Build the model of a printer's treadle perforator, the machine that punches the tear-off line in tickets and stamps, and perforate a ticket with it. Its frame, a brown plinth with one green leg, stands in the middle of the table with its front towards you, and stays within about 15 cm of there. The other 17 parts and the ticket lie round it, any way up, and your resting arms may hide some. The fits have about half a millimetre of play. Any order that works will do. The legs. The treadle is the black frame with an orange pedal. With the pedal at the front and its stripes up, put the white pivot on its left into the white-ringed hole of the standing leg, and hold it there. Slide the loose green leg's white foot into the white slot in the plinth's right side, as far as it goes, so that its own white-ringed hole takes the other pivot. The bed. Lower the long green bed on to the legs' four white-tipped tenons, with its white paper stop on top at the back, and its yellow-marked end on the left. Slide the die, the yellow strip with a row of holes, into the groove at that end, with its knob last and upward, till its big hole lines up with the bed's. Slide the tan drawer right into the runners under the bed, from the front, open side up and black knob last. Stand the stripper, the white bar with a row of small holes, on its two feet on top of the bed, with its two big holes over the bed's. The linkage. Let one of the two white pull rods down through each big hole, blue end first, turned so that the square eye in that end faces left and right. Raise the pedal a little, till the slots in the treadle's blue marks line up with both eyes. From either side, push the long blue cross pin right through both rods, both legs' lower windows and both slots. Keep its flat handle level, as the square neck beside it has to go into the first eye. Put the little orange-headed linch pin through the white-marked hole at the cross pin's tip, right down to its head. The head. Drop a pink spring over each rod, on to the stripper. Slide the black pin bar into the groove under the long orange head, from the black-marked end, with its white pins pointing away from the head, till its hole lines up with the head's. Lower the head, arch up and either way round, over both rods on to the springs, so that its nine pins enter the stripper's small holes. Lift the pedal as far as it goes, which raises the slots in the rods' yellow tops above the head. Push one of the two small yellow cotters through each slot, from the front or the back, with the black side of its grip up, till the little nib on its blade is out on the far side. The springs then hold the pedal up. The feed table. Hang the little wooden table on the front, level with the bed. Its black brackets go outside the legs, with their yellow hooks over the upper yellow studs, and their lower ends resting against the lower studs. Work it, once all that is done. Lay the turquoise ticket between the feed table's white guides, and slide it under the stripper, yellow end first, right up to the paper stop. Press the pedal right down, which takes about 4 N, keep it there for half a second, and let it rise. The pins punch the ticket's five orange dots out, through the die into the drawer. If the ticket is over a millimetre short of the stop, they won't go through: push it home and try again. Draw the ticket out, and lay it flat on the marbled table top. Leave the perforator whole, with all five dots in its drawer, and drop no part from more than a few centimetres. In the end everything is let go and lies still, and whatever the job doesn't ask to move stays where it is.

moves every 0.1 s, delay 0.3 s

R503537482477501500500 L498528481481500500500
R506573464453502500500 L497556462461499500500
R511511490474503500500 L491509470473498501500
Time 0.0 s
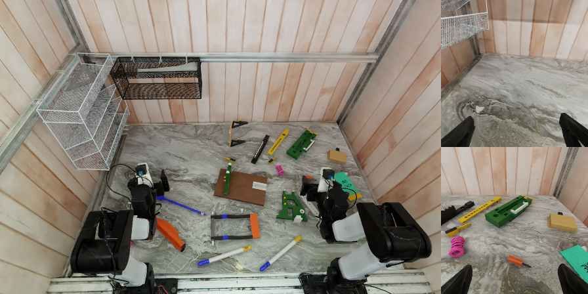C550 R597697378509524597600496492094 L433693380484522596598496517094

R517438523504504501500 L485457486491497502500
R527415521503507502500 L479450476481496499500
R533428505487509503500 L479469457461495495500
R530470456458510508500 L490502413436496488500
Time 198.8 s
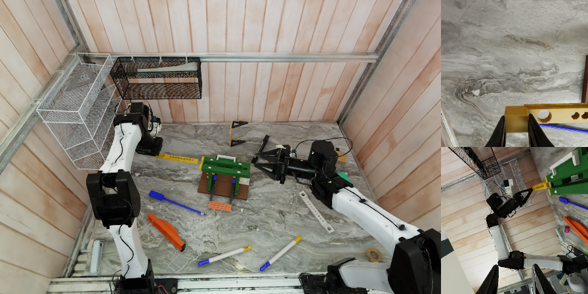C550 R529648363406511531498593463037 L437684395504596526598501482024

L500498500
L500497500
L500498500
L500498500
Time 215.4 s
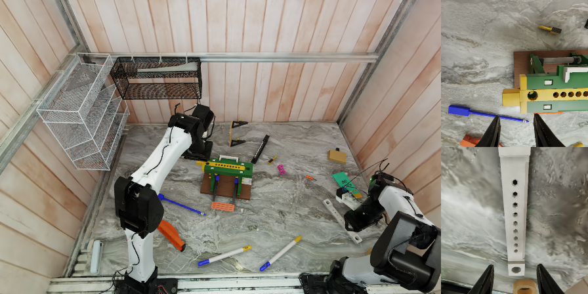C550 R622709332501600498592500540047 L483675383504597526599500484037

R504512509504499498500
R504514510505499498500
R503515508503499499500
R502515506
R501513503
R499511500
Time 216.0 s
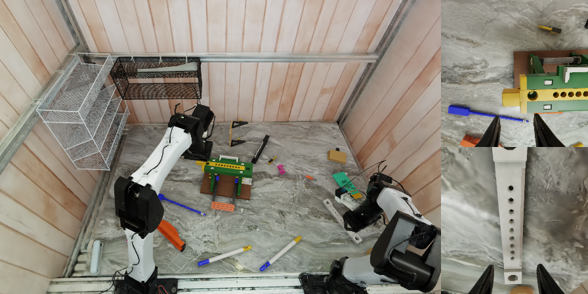C550 R623711333503600501591497541047 L483675383504597526599500484037

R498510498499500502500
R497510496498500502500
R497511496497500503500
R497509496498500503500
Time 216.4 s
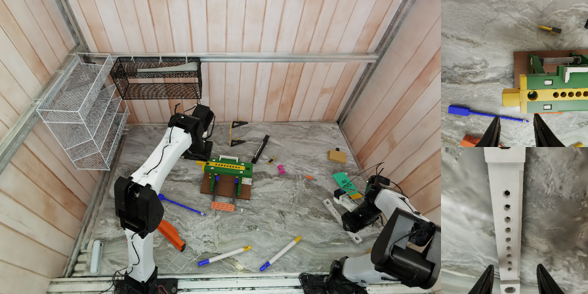C550 R623714334503600502591496542047 L483675383504597526599500484037

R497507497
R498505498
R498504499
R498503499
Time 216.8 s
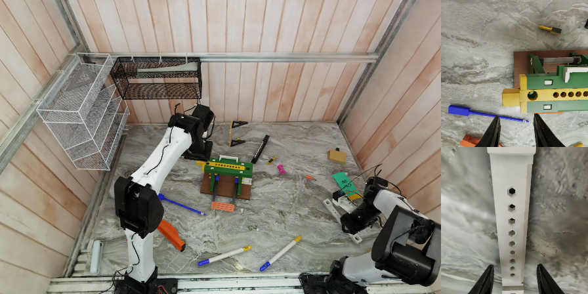C550 R622716333502600500591498542047 L483675383504597526599500484037

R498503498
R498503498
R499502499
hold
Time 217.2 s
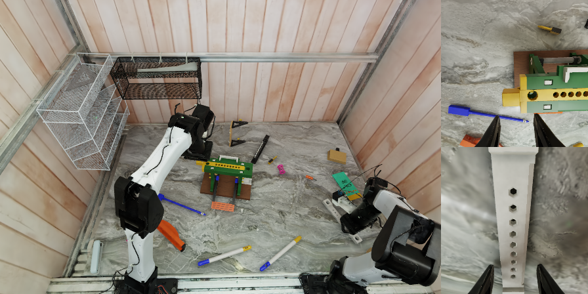C550 R622717333502600501591498543047 L483675383504597526599500484037

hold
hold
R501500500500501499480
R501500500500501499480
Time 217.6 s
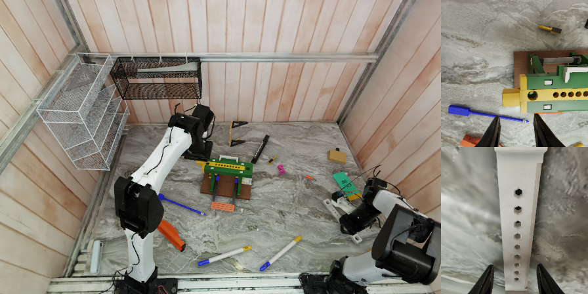C550 R621717333500600500590500543047 L483675383504597526599500484037

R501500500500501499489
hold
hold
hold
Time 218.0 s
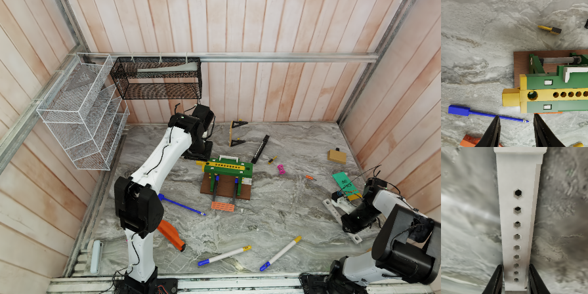C550 R621717333500600500590500543028 L483675383504597526599500484037

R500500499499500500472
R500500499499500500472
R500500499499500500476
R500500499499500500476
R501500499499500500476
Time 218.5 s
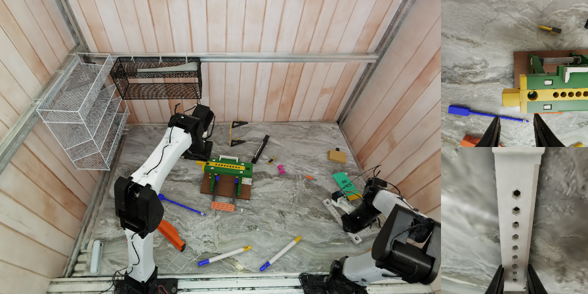C550 R621717333500600500591500542024 L483675383504597526599500484037

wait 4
R500490501
R500481501
R500473501
R500469501
R499476499
R498484498
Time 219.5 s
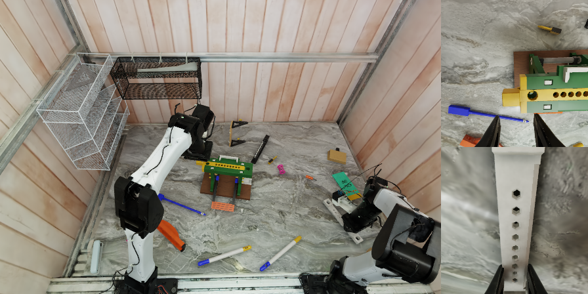C550 R622716333500600499591500542024 L483675383504597526599500484037

R497491498
R498493500
R500493502
R501493502503501499490
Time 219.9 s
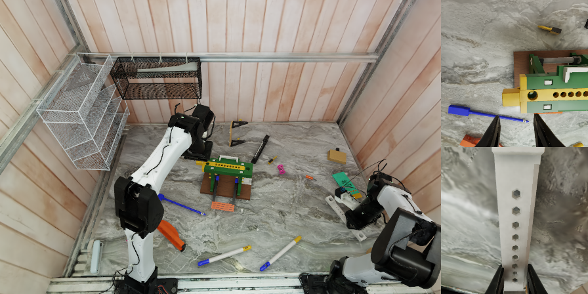C550 R622711333500600498591501542024 L483675383504597526599500484037

R501493503503500499490
R500495503
R500497502
hold
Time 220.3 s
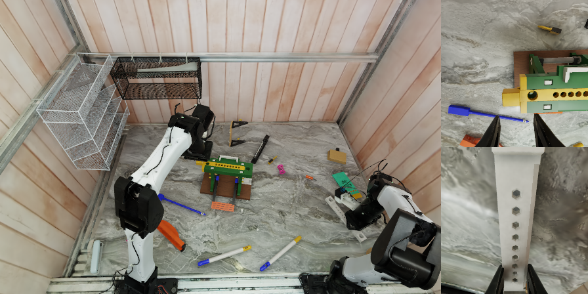C550 R622710332500600498591501542024 L483675383504597526599500484037

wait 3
R487492505503498504490 L511496494497494491500
R475485509505497509490 L522493488493487483500
R455472516511495515490 L536485479486481472500
R441464522516494521490 L545477471481477464500
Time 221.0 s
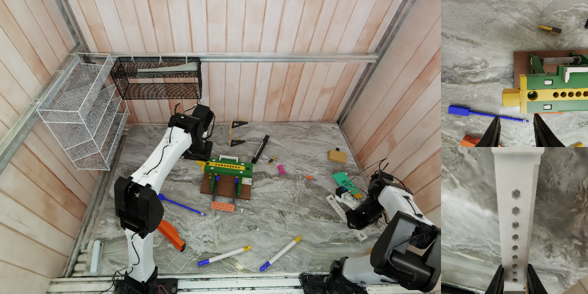C550 R622709333501600500591500542024 L483675383505597526599500484037

R436454541529491518490 L545467466476476462504
R439448560541489514490 L541463462472476462500
R439445569549486510490 L537457461470476464505
R439444573554484509490 L534456459467477465500
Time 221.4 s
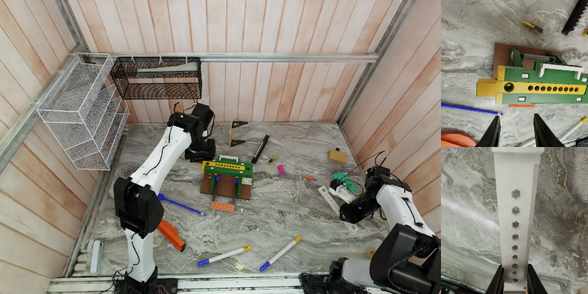C550 R610700338490599512587503549024 L492673379523596517597476502037

R434449563552481511490 L529454461464478467500
R430451555550479513490 L526452464463478467500
R426450544546478515490 L522453470463480470505
R422447536544477516490 L519455473463481472505
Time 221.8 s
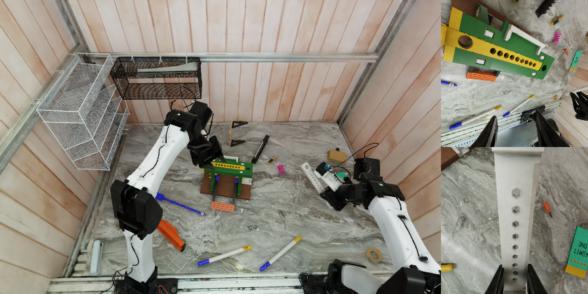C550 R591684354476583551577485561024 L502664369550586501581452533042

R422445525539476517490 L515465482468483477505
R423445517536476517490 L512472490472484481500
R427451509530478516490 L514478496480489484500
R429460502524479515490 L516480499487493484500
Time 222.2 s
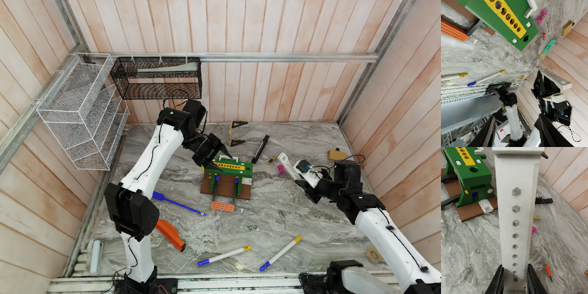C550 R568676364452556567563469571024 L508654363571569489559449563048

R438469497517482512490 L516483496491496485500
R445476495512485510490 L516484492492499486500
R455476496511488509490 L512483492495500489500
R459471499512490510490 L509484494497501491500
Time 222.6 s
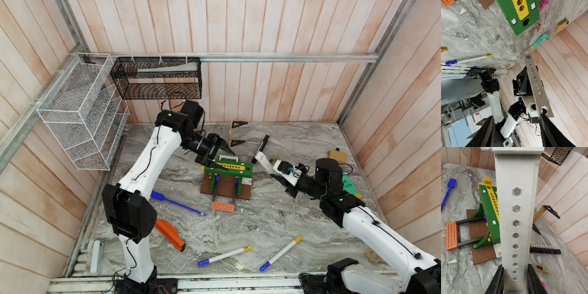C550 R544667364430535562549460578024 L511651362580558487544456578049

R467464502513493510490 L507487494497501493500
R472461503514494511490 L505488493497501494500
R482466505512497510490 L505489493497502494500
R489472506510499508490 L504489492498502495500
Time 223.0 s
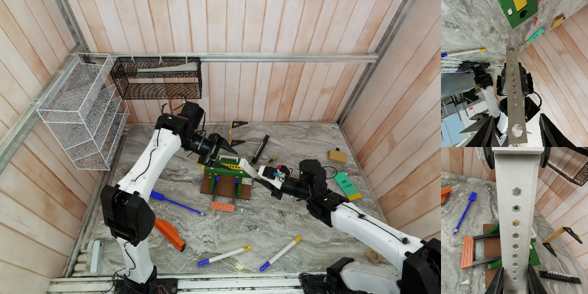C550 R530667361420531552538460583024 L513650362584553487540456581049

R493477506509499507490 L504490493498502496500
R494478506508499506490 L503493495499501497500
R494478505508500506490 L501496497
R494479505508500506490
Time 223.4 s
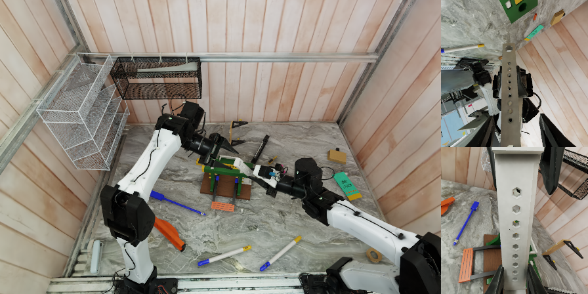C550 R526664360417526550537458583024 L514649362585550486539457581049

R495481505507500506490
R497484505506500505490 L500502502
R499488503505500504490 L500503502
R500491502503500502490 L499503502
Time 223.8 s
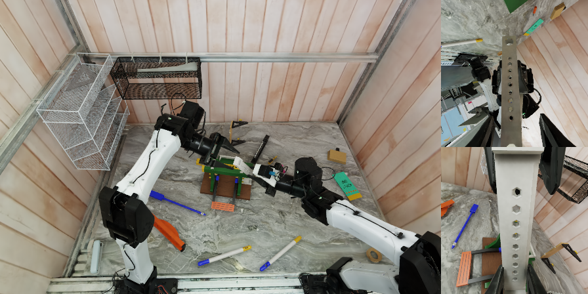C550 R525662361417524550537456582024 L514646360586548485538456581049

R500495501 L500503502
L500502501
L500502501
R501502499 L499502501
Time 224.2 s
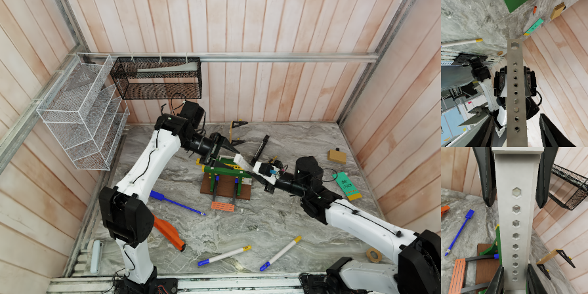C550 R524659362416518551538454580024 L514646360586548485538456581049

R501502499 L499502501
hold
R501502499
hold
R501502499
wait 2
L508503503501499501500
L514505506503498501500
L516505507504497501500
L515505505504497500500
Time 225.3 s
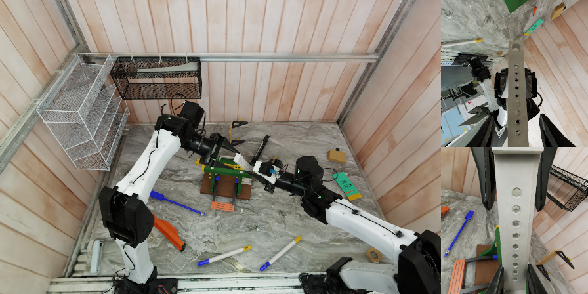C550 R524658362416518551538454580024 L514647360586548485538456581049

L512502505504497500500
L509499503504498500500
L508496501504499500500
L506497498503500500500
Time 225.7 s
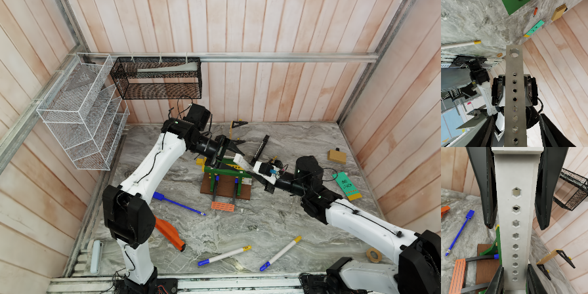C550 R524658362416519551538454580024 L519650361586549485538457582049

L505500496
L505500495502500501500
L503498497
L502494499503500500500
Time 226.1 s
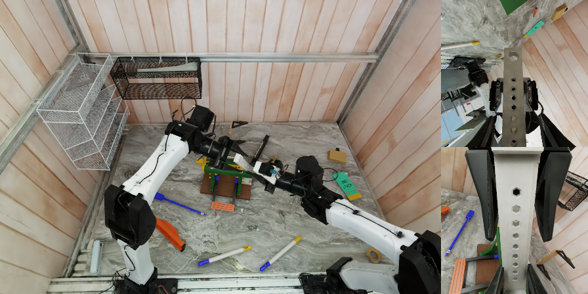C550 R524658362416518551538454580024 L521651361586548486538457582049

L500494500504499500500
L500494500504499500500
L500494500504499500500
L500494500503499500500
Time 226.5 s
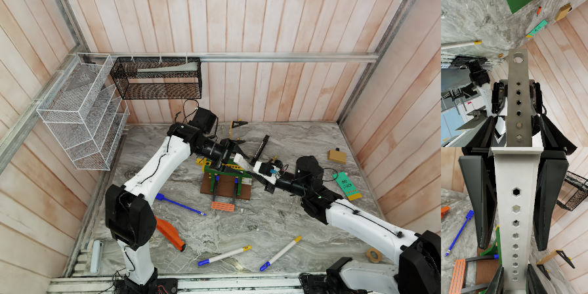C550 R524658362416518551538454580024 L522653360586549484539458582049

L500495500
L501496500
hold
hold
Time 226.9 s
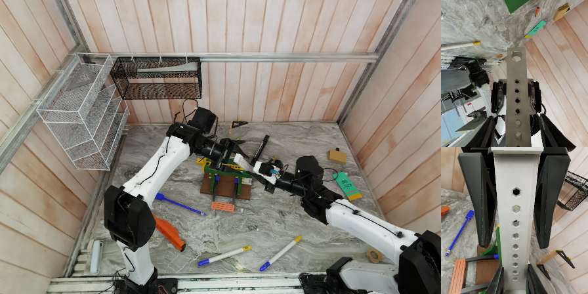C550 R524658362416518551538454580024 L522652360586549486538456581049

hold
L500499501501500500478
L500499501501500500478
L500499501501500500488
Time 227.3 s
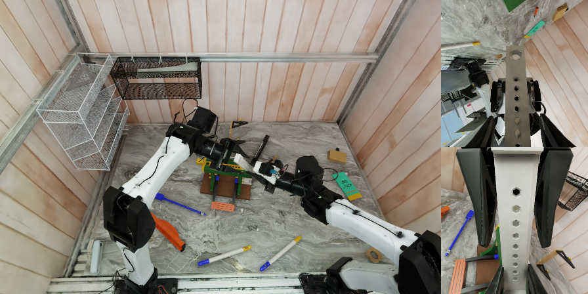C550 R524658362416518551538454580024 L522651359586549486538456581049

hold
hold
hold
hold
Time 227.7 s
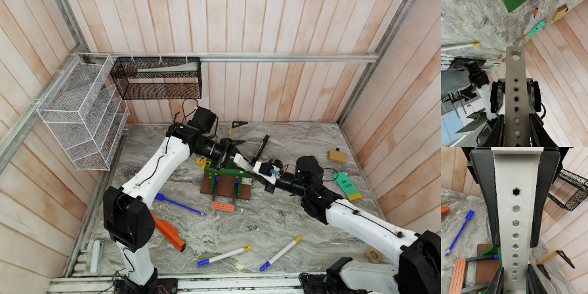C550 R524658362416519551538454580024 L522652360586550487538456581028

hold
L500499500500500500473
L500499500500500500473
L500499500500500500476
L500499500500500500476
L500499500500500500476
hold
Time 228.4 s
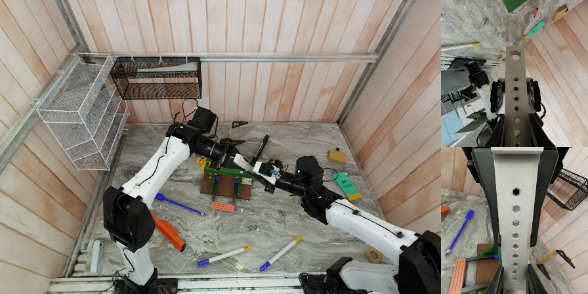C550 R524658362416518551538454580024 L522651360586550487538456581025

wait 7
R499501500500500500515
R499501500500500500515
R500501501500500500514
hold
hold
hold
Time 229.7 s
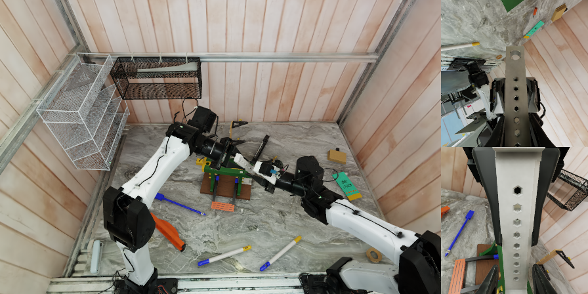C550 R524658362416518551538454580038 L522651360586550487538455581025

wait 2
R507499497
R512498494
R516496491
R513493492
R511495492
